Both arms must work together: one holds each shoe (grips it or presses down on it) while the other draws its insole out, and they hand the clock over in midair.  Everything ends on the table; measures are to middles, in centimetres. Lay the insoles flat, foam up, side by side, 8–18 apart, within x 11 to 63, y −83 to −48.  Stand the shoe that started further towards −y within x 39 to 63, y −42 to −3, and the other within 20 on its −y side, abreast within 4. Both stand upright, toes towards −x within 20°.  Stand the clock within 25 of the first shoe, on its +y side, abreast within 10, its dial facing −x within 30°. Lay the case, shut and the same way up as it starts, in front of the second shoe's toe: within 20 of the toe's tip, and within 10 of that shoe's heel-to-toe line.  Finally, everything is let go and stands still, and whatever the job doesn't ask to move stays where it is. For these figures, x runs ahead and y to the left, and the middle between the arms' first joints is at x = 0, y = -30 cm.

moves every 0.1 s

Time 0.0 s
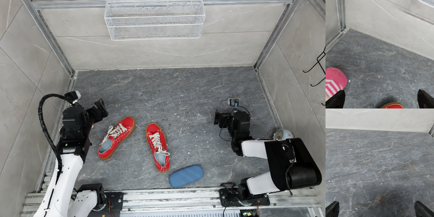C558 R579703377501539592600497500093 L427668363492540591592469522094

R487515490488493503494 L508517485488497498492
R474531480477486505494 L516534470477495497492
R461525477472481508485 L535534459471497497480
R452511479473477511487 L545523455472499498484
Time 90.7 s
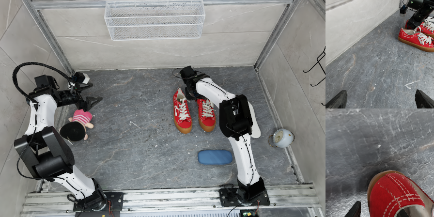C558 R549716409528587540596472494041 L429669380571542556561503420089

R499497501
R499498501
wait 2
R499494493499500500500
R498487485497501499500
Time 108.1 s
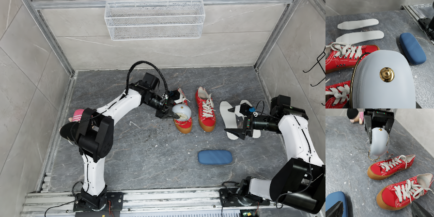C558 R568672346416542535532486594084 L518687365586550485485497401053

R499496500 L465509497491500501500
R500498500 L465510498490499501500
L465511498490499500500
L462513500489498500500
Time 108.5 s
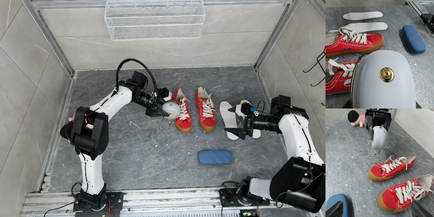C558 R568671346415541534532488594084 L507689368585551488489495401053

L468513499489499500500
L469517502489498499500
L471522503489499499500
L468525507489498499500
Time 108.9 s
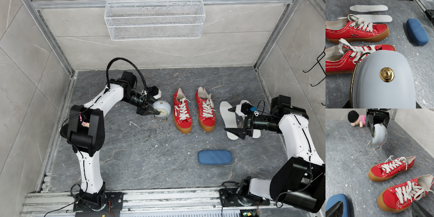C558 R568671346415541534532488594084 L496692373585552491494492400053

L475521504489498499500
L477524504490498498500
L482525502490499498500
L484527503490499498500
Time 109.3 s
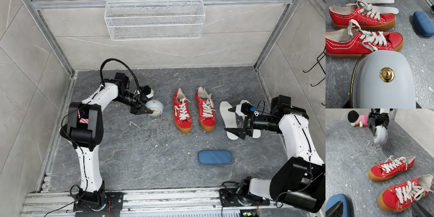C558 R568671346415541534532488594084 L488699377584553494499490400053

L488529501490499498500
L492526498490500497500
L497522495491501497500
L500520494492501497500
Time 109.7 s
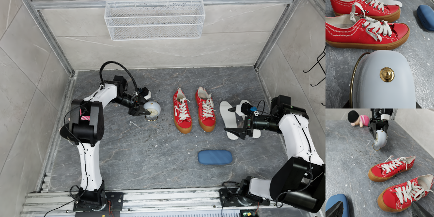C558 R568671346415541534532488594084 L485705379584553493500487401053

L501518494492501497500
L501516493493500497500
L500515492492500497500
L500516490491500497500
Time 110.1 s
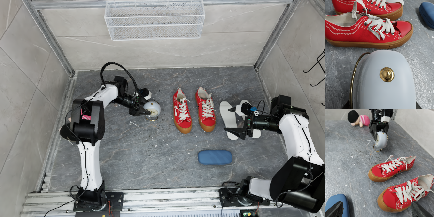C558 R568671346415541534532488594084 L486707380584553494500489401053

L500519488490501497500
L500519487489501497500
L500519486488501498500
L499517485489500497500
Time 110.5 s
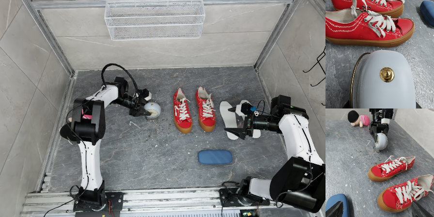C558 R568671346415541534532488594084 L486709380584553493499489401053

L499514486489500497500
L499513486490500497500
L500511486490500497500
L500511486489500497500
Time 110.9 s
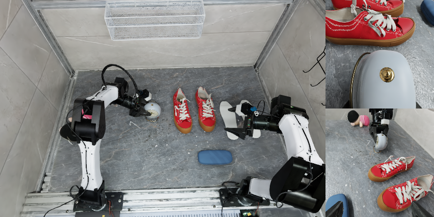C558 R568671346415541534532487594084 L486710380584553494499489401053

L499511486489500497540
L499511486489500497540
L499511487490500498523
L498512488491500500500
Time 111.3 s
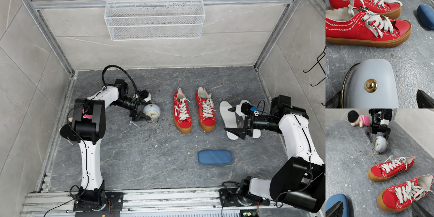C558 R568671346415541534532487594084 L486711378586550491499483401092

L498508492494501501500
L499503496
hold
L499498503
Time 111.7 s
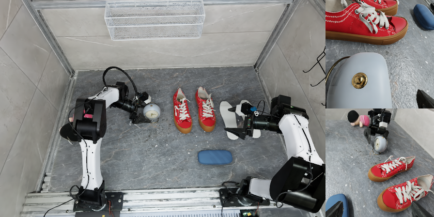C558 R568671346415541534532487594084 L486713376586550487498478403092

L500498504
L500498504
L500498504
L500499502
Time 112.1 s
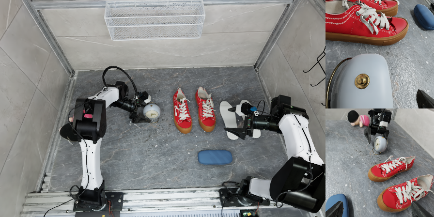C558 R568671346415541534532487594084 L486712377586550488498479402092

hold
hold
hold
L492497495498501501500
L485492489495502501500
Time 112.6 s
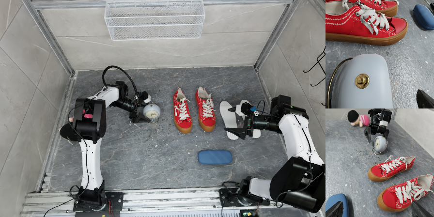C558 R568671346415541534532487594084 L485711376586550487498479402092

L475486491495502501500
L468482494495501501500
L466479497496501501500
L467478497496501501500
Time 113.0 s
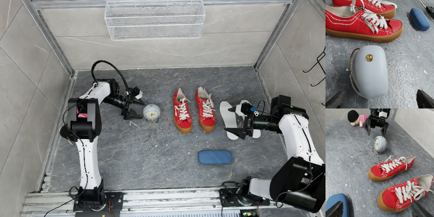C558 R568671346415541534532487594084 L475705378586549488499478402092

L474474496497501501500
L480472495497501501500
L489472495498502502500
L494473497500502502500
